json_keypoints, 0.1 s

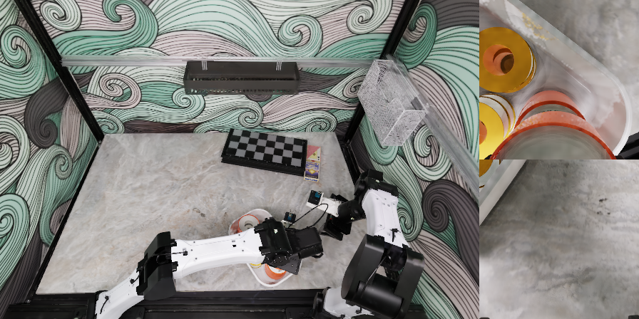R 259 -336 126, 21 39 -90, 92 -39 5, 80. L 151 -190 111, 29 -17 -94, -37 -93 6, 67. Camera -131 -65 888, 64 0 -77, 0 -100 1
{"right": {"points": [233.4, -382.6, 233.8, 213.3, -316.1, 124.0, 304.8, -355.2, 128.8]}, "left": {"points": [116.4, -168.8, 224.3, 135.2, -230.1, 113.9, 167.2, -149.2, 108.8]}}

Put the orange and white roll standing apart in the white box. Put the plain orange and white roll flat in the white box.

{"right": {"points": [229.0, -384.5, 238.3, 202.8, -319.3, 128.8, 295.6, -357.6, 129.9]}, "left": {"points": [115.3, -174.1, 196.2, 139.3, -223.3, 82.9, 165.8, -152.4, 83.1]}}
